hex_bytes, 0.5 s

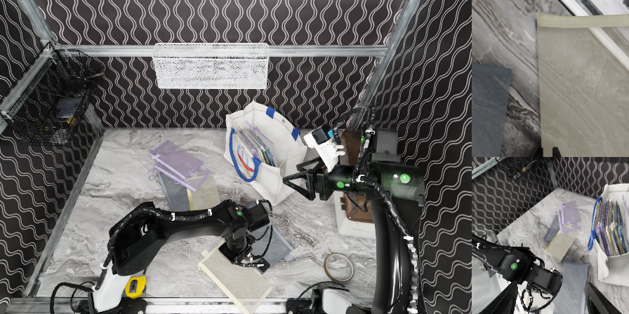R 143 512 363, -77 47 43, 60 32 73, 70. L 16 868 287, 11 99 -12, -71 -1 -71, 11. Camera 885, 0 78 63, 100 0 0

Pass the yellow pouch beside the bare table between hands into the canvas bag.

74E64EAA59D667A8493FD80D8104A081380F7DFFFF
